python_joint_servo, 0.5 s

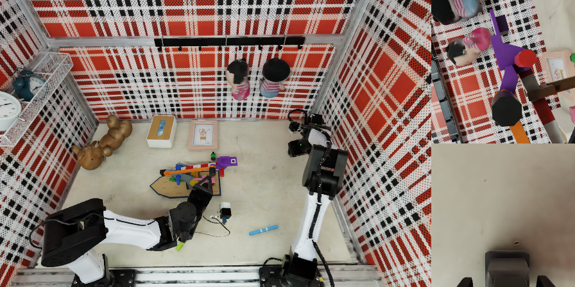R joints -17 136 109 -45 -12 -31, 517 -437 31, 36 9 -93, 25 -97 1, 44. L joints -68 96 36 52 -48 100, 269 -34 185, 94 -34 -10, 0 27 -96, 42. Camera -133 -64 879, 64 0 -77, -1 -100 -1
right.servo_j([-0.301, 2.365, 1.908, -0.784, -0.207, -0.534])
right.gripper.move(0.044)
left.servo_j([-1.189, 1.682, 0.637, 0.914, -0.842, 1.740])
left.gripper.move(0.042)

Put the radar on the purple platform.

right.servo_j([-0.303, 2.358, 1.917, -0.800, -0.207, -0.536])
right.gripper.move(0.000)
left.servo_j([-1.201, 1.653, 0.620, 0.892, -0.861, 1.716])
